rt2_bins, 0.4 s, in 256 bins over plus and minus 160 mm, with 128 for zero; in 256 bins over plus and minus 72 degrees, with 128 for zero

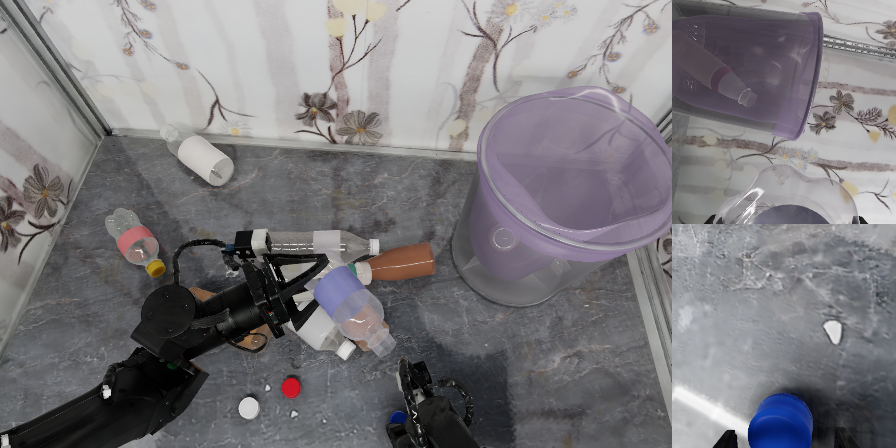R 209 -105 26, 36 34 -87, 40 -90 -18, 46. L 364 33 226, 50 -86 5, 13 13 98, 56. Camera 149 -9 751, 49 5 -87, 9 -100 -1

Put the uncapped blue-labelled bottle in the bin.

0 128 127 130 128 128 127 133 128 128 128 128 128 128 213
